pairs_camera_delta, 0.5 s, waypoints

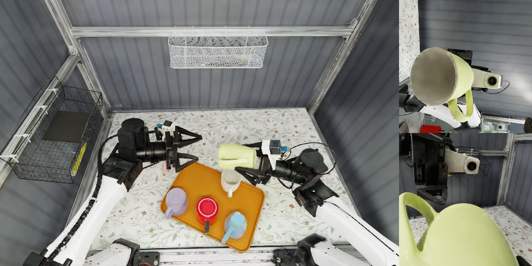R 132 78 662, -95 -26 17, 31 -75 58, 77. L -12 48 635, 98 -5 21, 12 -69 -72, 97. Camera 882, -1 -63 -78

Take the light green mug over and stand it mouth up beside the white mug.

R: position x=-15 y=-42 z=-37 rotation rx=+8.1 ry=-10.0 rz=+8.6 grip=-41 | L: position x=+6 y=-5 z=-23 rotation rx=+0.7 ry=+6.6 rz=-3.4 grip=+1
